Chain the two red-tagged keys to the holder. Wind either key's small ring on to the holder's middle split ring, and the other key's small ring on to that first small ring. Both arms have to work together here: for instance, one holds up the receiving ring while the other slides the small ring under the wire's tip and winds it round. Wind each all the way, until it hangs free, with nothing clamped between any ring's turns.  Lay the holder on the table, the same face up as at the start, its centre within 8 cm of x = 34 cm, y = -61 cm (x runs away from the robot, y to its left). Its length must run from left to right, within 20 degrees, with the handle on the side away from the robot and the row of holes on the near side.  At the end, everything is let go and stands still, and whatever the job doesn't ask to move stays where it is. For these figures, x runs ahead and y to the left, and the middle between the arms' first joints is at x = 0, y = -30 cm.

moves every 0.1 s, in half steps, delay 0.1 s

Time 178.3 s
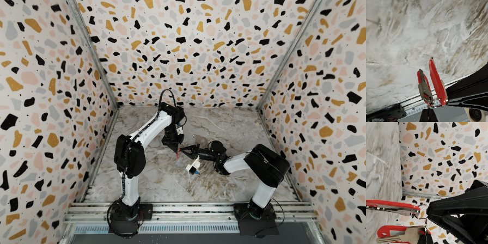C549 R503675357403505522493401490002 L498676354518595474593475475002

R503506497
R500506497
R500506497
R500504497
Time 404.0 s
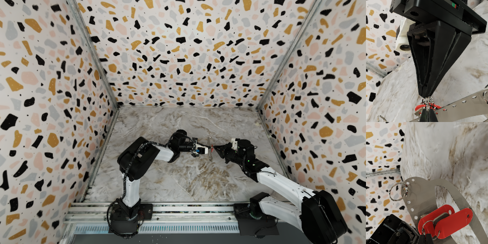C549 R550681364440544567529590467002 L544681363598517507494564424002

R496500502 L505496497
R496500502 L505494497
R497500500 L504496498
R497500500 L503496500
L503494500
L503494500
L503496500
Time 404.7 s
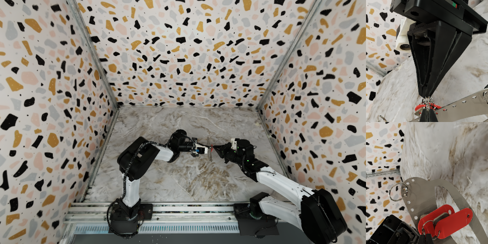C549 R550681364440544567529590467002 L543681363598517507495564423002

L504496498
L504496498
L504496498
L503496500
L503496500
L503496500
L503496500
L503496500
L503496497
L501498499
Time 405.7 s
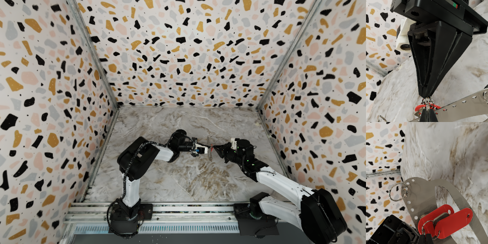C549 R550681365440543567529590468002 L543681363598517507495564424002

hold
hold
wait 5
R500504497496508510499
R503504497494518522499
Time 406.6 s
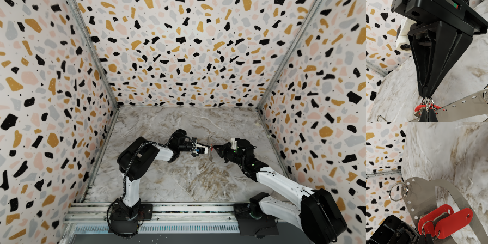C549 R550681365440543568528590468002 L543681363598517507495564424002

R505506497493526529499
R508504497492530533499
R510504498491534535499
R510504501489536536499
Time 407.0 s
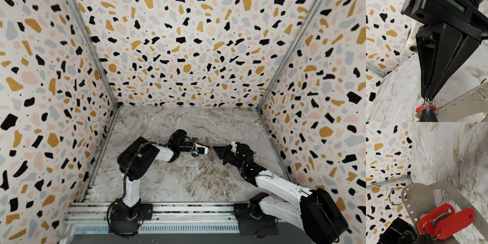C549 R550682364442536573512593464002 L543681363598517507494564424002

R510504501489538536499
R510504501489538536499
R510502504492528527499
R510500506494518516499
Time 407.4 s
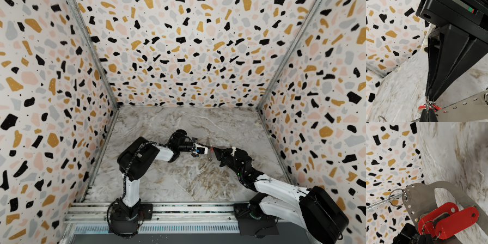C549 R550682363450529581488591460002 L543681362598517506494564424002

R509500508496510507499 L500498503
R509500508497508503499
R509502508499508501499
R509502505500506500499
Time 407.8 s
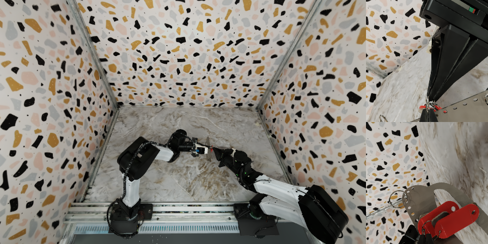C549 R550682363450528582484590459002 L544680363598516506494565424002

R509502505500506497499
R507502504
R507502504
R506502502
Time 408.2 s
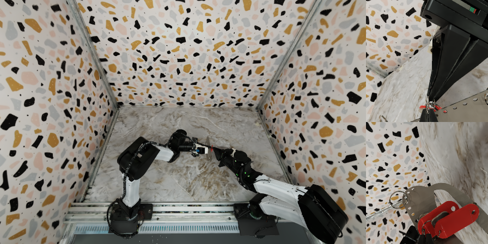C549 R550682363451528582483590459002 L544680363598516507495565424002

R506502502
R506502502
R506502502
R506502502
R506502502
R504502501
R504502501
R503502503
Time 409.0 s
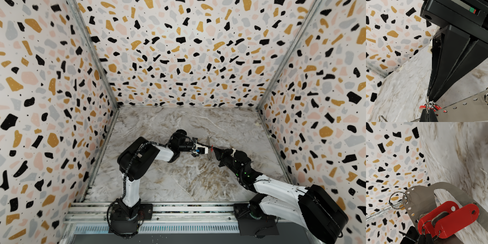C549 R550682363451528583483590459002 L544680363598516507495565424002

R503502503
hold
hold
hold
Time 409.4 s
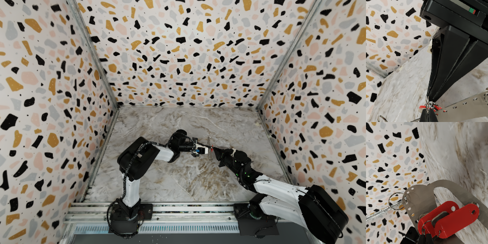C549 R550682363451529583484590459002 L544680363598516507495565424002

hold
R502498504503496500499 L499498504501500499500
R500492506506490500499 L498494506504500496500
R499488507507484501499 L499490507505500494500
R498486509511480502499 L498486509508500491500
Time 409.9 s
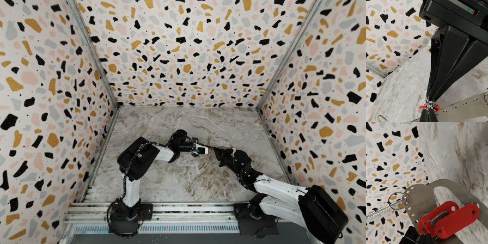C549 R550682363450529582485590459002 L544680363598516507495565424002

R496482507511480502499 L498484509509500490500
R496482507513480501499 L499484507509500490500
R496482507513478501499 L499486507511502488500
R495484506513478501499 L499488507509502487500
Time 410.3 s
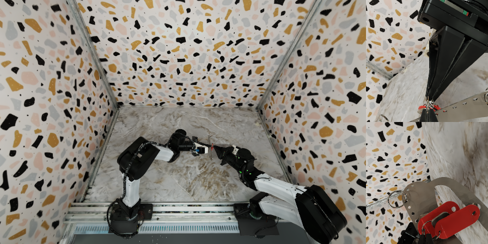C549 R550680365442524578488592463002 L544678364599513509498568427002

R495486506511476499499 L499488507509502487500
R493488502508476499499 L499492507508502488500
R491494498506480500499 L499498504505502491500
R493498496503486500499 L500502503504504493500
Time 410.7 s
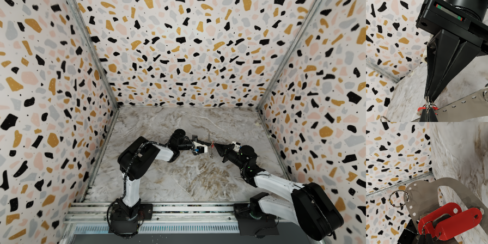C549 R551677367436520574491594466002 L544675365599508509501571430002

R493502493503490500499 L500506500501504496500
R493506493500492500499 L500508500
R493506493500494500499 L500510500
R495506493499494501499 L500510503
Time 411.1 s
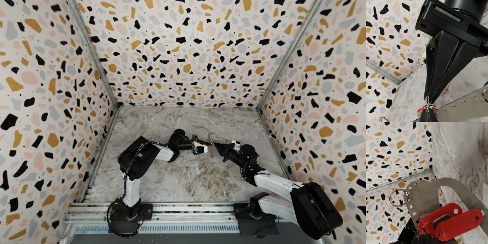C549 R550677367435520573492594467002 L544675364599507509501572430002

R495504493 L501508501
R495502493 L500506500
R495500493
R497500495 L500504503
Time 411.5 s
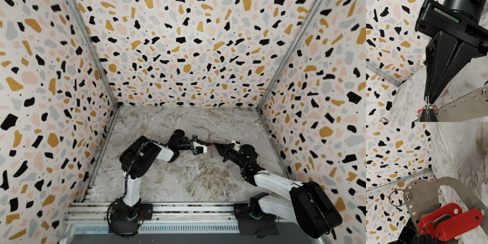C549 R550677367434520572492594467002 L544675364600506507501572431002

R498502496 L500504503
R498502496 L500504503
L500504506
L500504506
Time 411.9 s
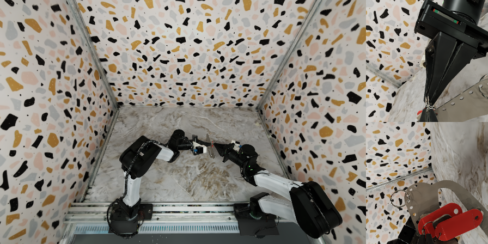C549 R550677367433520572492594467002 L544675364600505506501572431002

L500504506
L500504506
L500504506
L500506506
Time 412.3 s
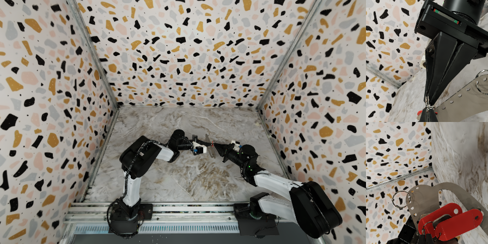C549 R550677366433519572492594467002 L544675364600505506501572431002

L500504503
L500504503
L500504503
L499502504
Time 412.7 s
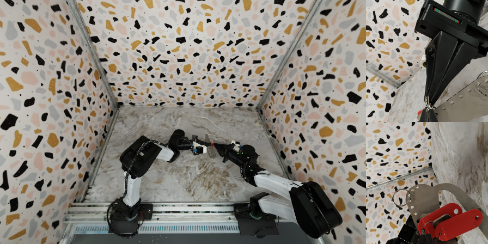C549 R550677366433520572492594467002 L544675364600505506500572430002

L499502504
hold
R503496503501496501499 L501498501501498499500
R504492504503490500499 L503494503503498497500
R504488504506486500499 L504490504504500496500
R503482505507484498499 L505486507505500494500
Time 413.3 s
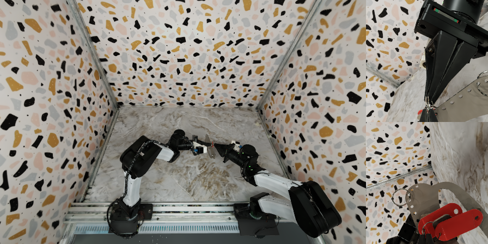C549 R551678366431520570492594466002 L544676364600506506500571430002

R502476507510484498499 L505480507508500491500
R501470508513482498499 L503476508509500490500
R499472507513482498499 L502476507509500490500
R499472507513480498499 L502478507508500491500
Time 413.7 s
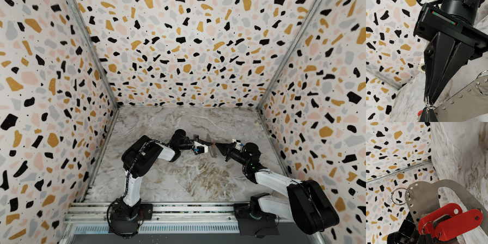C549 R552676367427518566493594467002 L546675365600504506501572431002

R499472504511480496499 L502476504508500491500
R499470504513478498499 L503476505508500491500
R497474503510484498499 L500480503507500493500
R494482500507488498499 L497488503505500494500
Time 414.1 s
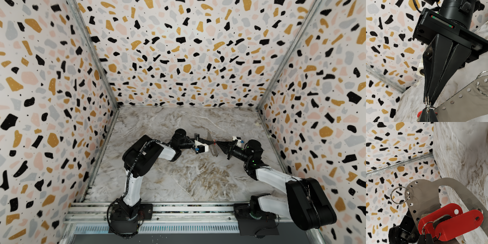C549 R553674368423516561495595470002 L547672365600501505503574432002

R493488499505492497499 L496492502504500496500
R494488500505492497499 L496494502
R494488500504494498499 L497494500
R494488500504494498499 L496494502
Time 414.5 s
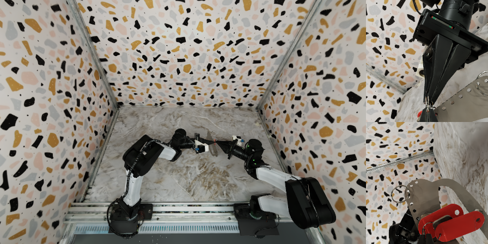C549 R553673368422515560496596471002 L547672365600500505504574433002

R494490500504494498499 L496494502
R496492502
R497496500
hold
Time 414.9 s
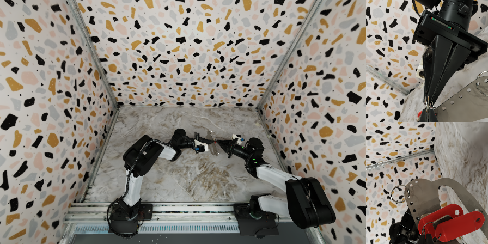C549 R553672368421515559497596472002 L547671366600498506505575434002

L499506499
L499504499
L500504500
L500504500
L500504500
L500504500
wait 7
R500500500499494501499
R497500500500488503499 L499502499500502500500
R497498500500482506499 L497502500
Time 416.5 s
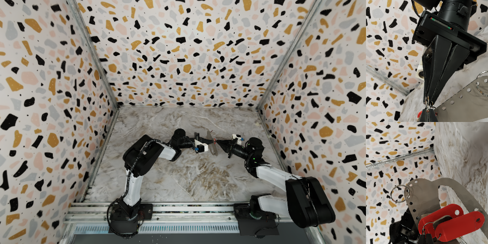C549 R553672368420515558498596472002 L547671366600498505505575434002

R493496499503478505499 L497500500501504499500
R494490498506476505499 L496496499501506496500
R493488496506474505499 L496494499502506494500
R493486496509474505499 L499490499502506494500
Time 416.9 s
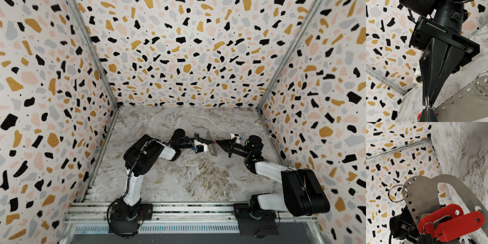C549 R552674369414515549498595468002 L546672366600498504504574433002

R493484496510474506499 L497490500504504496500
R493482496510478506499 L497488500504506496500
R494482495509480505499 L497488500504508496500
R494482495509482505499 L497490500504510496500
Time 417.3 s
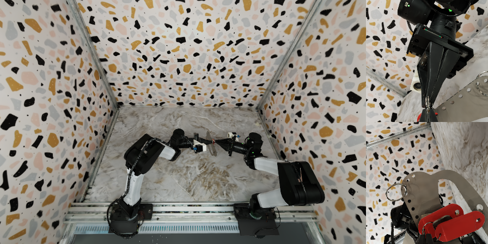C549 R552674369409511539498595469002 L545672366600497502504574433002

R494484495507482504499 L499492501502512494500
R493488493507482504499 L497494500501512496500
R493488493506484505499 L497496500501512496500
R494488495506484505499 L497496500500510497500
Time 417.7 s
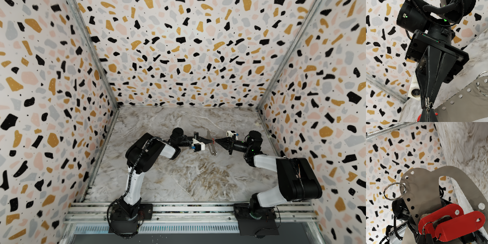C549 R551673370406509534498595469002 L545671366600494497502575434002

R496488496506484505499 L497494500500510497500
R496488496503484505499 L497494500500510497500
R494488495503484505499 L497494500501512499500
R497490495502488504499 L500498500501508499500
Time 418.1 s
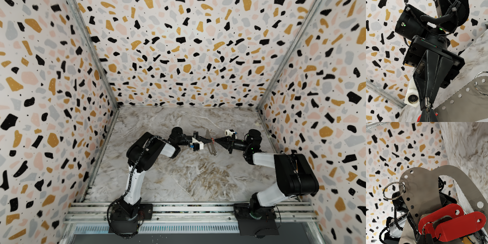C549 R551672370404507528498596472002 L544670366599493492500575433002

R498492493500492503499
R498494493
R500494494
R498494496
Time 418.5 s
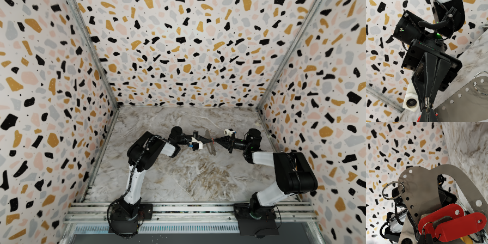C549 R550672370403506525498596472002 L544670366599492489499575434002

R500496497
R500496497
R498496496
R497496497
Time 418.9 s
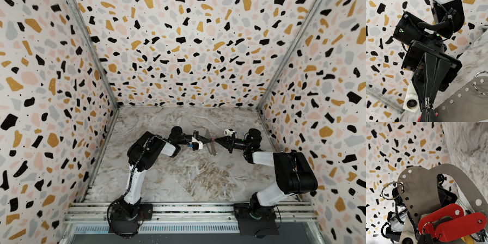C549 R550671370403505525498596471002 L544670366599492489499575434002

R499496499
R499496499
R497496497
R497498497 L500504503
L500504503
L500504503
L500504503
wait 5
R500500497
hold
R501502496
R504502496
R504502496
R503502497
R503502497
R503502497
R501502496
R501502496
R503502497
R501502496
R501504499 L500502500493500502500
R503504500501498499499 L499502501487500502500
R503504503503498497499 L500502503483500504500
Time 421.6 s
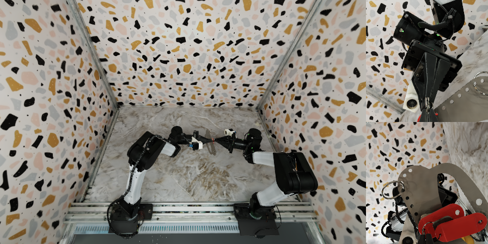C549 R551671369403505524498596472002 L544670366599492489499575433002

R502504504 L500502503482500503500
R502502504500498494499 L500500503476500503500
R500500506501496493499 L499498504472498502500
R500498506501496490499 L499496504469498502500
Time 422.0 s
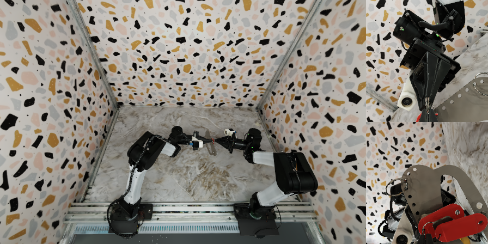C549 R551672370403507523500597474002 L544670366599493489497567426002

R502496504502496491499 L499494504468498503500
R501496501501496490499 L499494501466498502500
R501496501502496491499 L499494501466500502500
R500492500502496491499 L497490500466500502500
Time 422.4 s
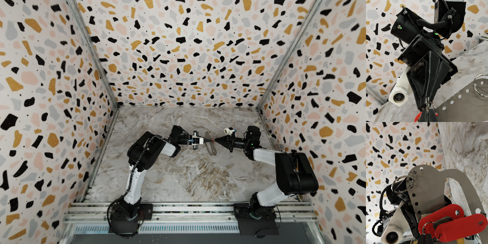C549 R551672370403510521505597477002 L544671367599493491497554416002

R501492499502496491499 L499490499466500502500
R501492499502494491499 L499490499466500502500
R501490499502494491499 L499488499466500502500
R500490497500494494499 L498488496477500501500
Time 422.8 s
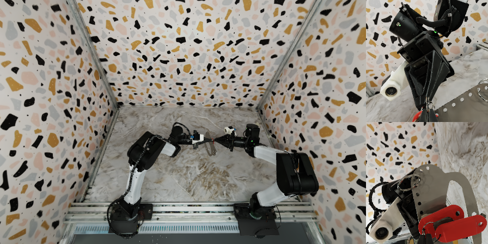C549 R551673371403513519509597479002 L544671368599493492496541409002

R501490496 L497488495486500501500
R501490496 L497488495493500499500
R501490496 L497488495
R500490497 L497488495
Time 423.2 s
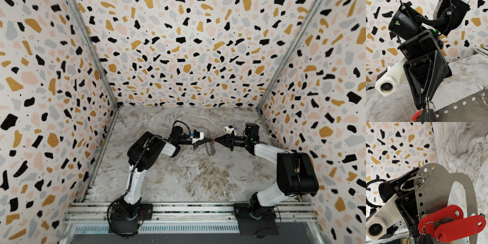C549 R551673371403515518512598481002 L545671368600493493495533406002

R500490497 L497486495
R500490497 L497488495
R500492497 L497488495
R500492497 L497490495
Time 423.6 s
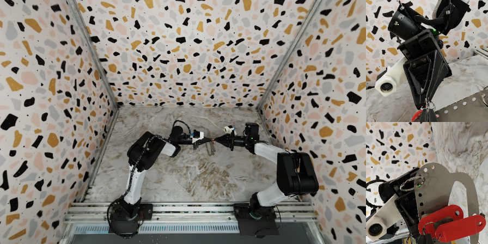C549 R551672371403516518512597479002 L545671368600493493496532405002

R500494497 L497490495
R500496497 L497494495
L498498496
hold
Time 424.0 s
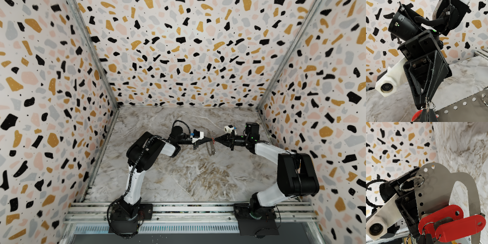C549 R551671370403515517512597480002 L544669368600493494496532405002

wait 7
R500504503
R500506503
R500508503
R500510503
R500510503
R500510503
R499510504
R500510503
R500510503
R500510503
R500510503
R500510503
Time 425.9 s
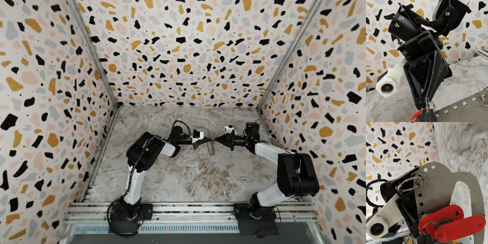C549 R551671370402515517511597480002 L544669368599492494497533406002

R500510503
R500508503
R501508501
R501508501
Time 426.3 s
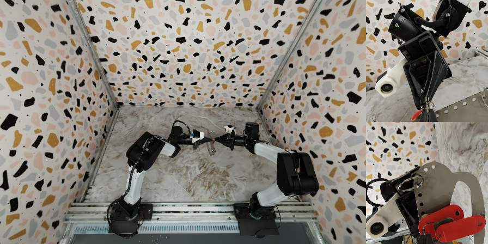C549 R551671370402514516511597480002 L544669368600492494497533406002

R501506501
R501506501
R501506501
R501506501
R501506501
R500506503
R500504503
R500504503
R500504503
R500504503
R501504501
R500504503
hold
R500502500 L500496500503504500500
R500502500500502500499 L500496500503508500500
R500502497 L500496500503512500500
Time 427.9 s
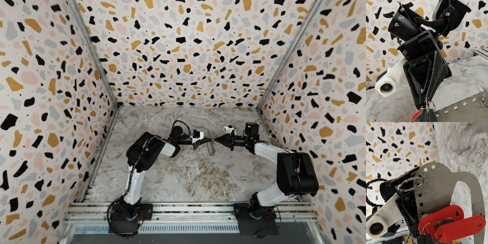C549 R551672370402515516511597479002 L544670367600493493495532405002

R500500497500502503499 L501494501503514500500
L502492504504514498500
R500496500502502504499 L502490504503514497500
R499494499 L500488506504514496500
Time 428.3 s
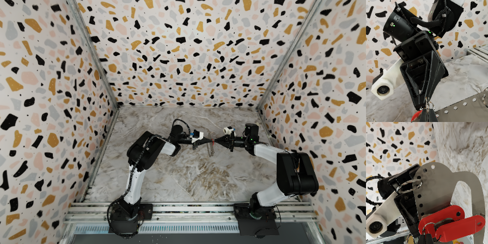C549 R550673370402514516510597478002 L544671367599494486489531406002

R499494499 L500488506503514497500
R497492497502500504499 L500486506504514496500
R497492497 L500486506504514496500
R497492497 L500486506504510496500
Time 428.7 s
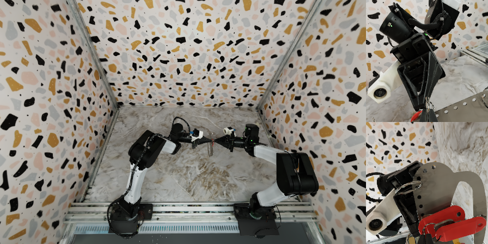C549 R551673369402513517509597477002 L544671367598494479482530406002

R497492497 L500486506504506496500
R497492497 L500486506504502496500
R498494496 L502488504505502494500
R500494497 L503488505505502494500
